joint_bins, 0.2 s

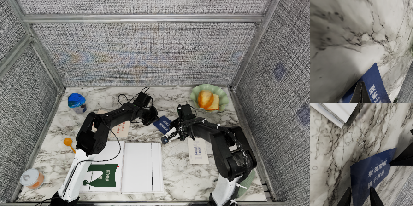R joints 17 103 58 -15 -13 -108, 382 -148 44, 40 34 -85, 67 53 52, 29. L joints -32 143 110 -22 22 -59, 477 -67 16, 26 -60 -76, 25 -72 65, 0. Camera -124 -53 888, 64 0 -77, 0 -100 0

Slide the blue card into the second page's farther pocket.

128 128 129 129 128 127 76 128 128 128 129 128 128 0
